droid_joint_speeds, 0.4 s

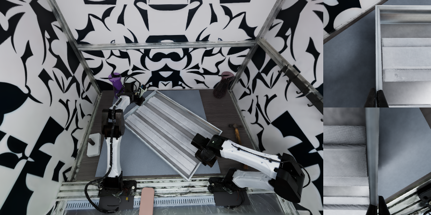R joints 48 70 43 -64 0 91, 117 -174 62, -1 -1 -100, -68 -73 1, 2. L joints -4 139 113 -27 26 30, 592 189 57, 50 -48 -72, -68 -73 2, 2. Camera -101 72 880, 60 -2 -80, -3 -100 0

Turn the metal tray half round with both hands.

[0.00, -0.01, 0.00, 0.00, 0.00, 0.00, 1.00, 0.00, 0.01, 0.02, -0.02, 0.00, 0.00, 1.00]
